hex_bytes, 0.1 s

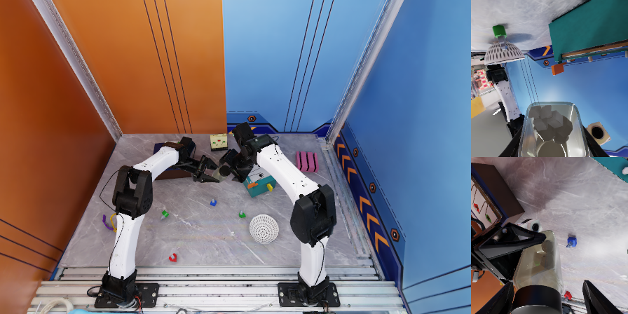R -30 684 513, -50 85 20, 72 53 -46, 69. L -70 736 534, 94 23 -26, 31 -19 93, 45. Camera 879, 0 76 65, 100 0 0

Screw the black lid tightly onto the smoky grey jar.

7FF7F182A80380A7DD3CB8008008008087FB7F7A10
